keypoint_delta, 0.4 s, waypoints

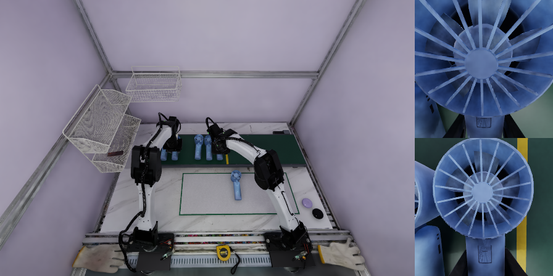R 79 836 581, 0 93 37, 100 0 1, 34. L -183 834 575, 1 99 12, 100 -1 1, 34. Camera 894, 1 78 63, 100 -1 0

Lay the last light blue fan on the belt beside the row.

R499495499483500501515501500 L500496499521500502477499501
